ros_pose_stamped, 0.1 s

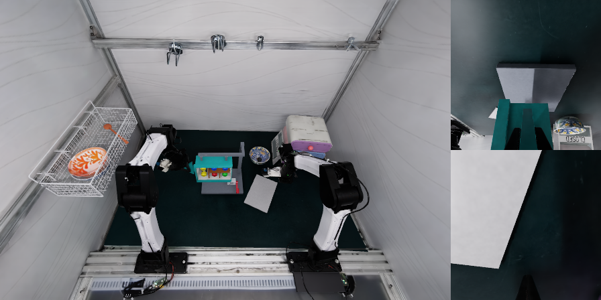R 387 -252 20, 20 -3 -98, 97 -10 20, 0. L 364 228 145, -1 -42 -91, 100 0 -2, 10. Camera -125 64 865, 64 -2 -76, -1 -100 1
right_pose: {position: {x: 0.3866, y: -0.2518, z: 0.0198}, orientation: {x: 0.739, y: 0.666, z: 0.065, w: 0.076}}
right_gripper: {position: 0.0000}
left_pose: {position: {x: 0.3638, y: 0.2278, z: 0.1447}, orientation: {x: 0.688, y: 0.693, z: -0.158, w: 0.148}}
left_gripper: {position: 0.0101}

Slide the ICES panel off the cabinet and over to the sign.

right_pose: {position: {x: 0.3951, y: -0.2274, z: 0.0142}, orientation: {x: 0.712, y: 0.695, z: 0.076, w: 0.063}}
left_pose: {position: {x: 0.3637, y: 0.2279, z: 0.1446}, orientation: {x: 0.688, y: 0.693, z: -0.159, w: 0.148}}
left_gripper: {position: 0.0000}
